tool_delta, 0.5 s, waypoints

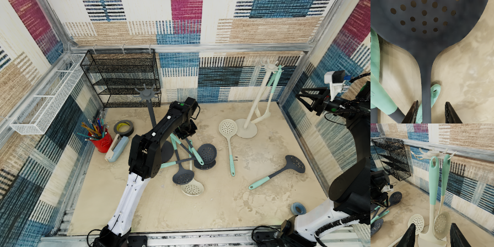R 442 441 497, -69 13 71, 72 1 70, 39. L 4 741 511, 12 98 14, 88 -17 44, 31. Camera 795, -1 78 63, 100 1 0

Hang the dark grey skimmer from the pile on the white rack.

R499500500500500500501 L496494529502498501501
